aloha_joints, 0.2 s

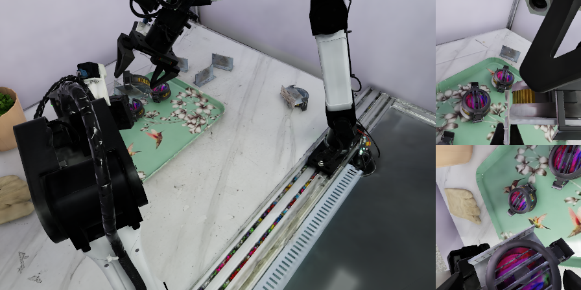R joints 27 110 101 -47 -21 59, 402 -14 194, 29 56 -78, -32 -71 -63, 85. L joints -22 105 53 32 36 -4, 409 30 153, 48 -84 -26, -80 -54 27, 2. Camera -127 331 648, 43 -51 -75, -76 -65 1
[-0.377, 1.831, 0.918, 0.565, 0.630, -0.067, 0.02, 0.473, 1.929, 1.764, -0.818, -0.367, 1.038, 0.93]

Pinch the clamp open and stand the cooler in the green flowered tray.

[-0.379, 1.831, 0.917, 0.566, 0.633, -0.068, 0.00, 0.474, 1.925, 1.764, -0.822, -0.364, 1.040, 0.47]
